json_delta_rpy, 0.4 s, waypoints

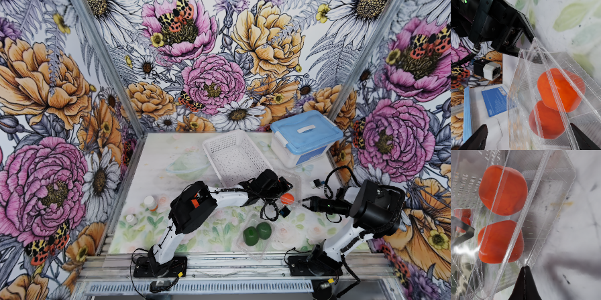R 258 -310 30, 38 76 -53, 22 -63 -74, 0. L 280 -217 102, 27 -81 -52, -16 50 -85, 84. Camera -133 58 886, 64 -1 -77, -1 -100 1

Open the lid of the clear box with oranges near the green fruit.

{"left": {"position": {"x": -1.2, "y": -2.0, "z": 22.9}, "rotation": {"roll": -0.4, "pitch": 0.1, "yaw": 0.1}}}
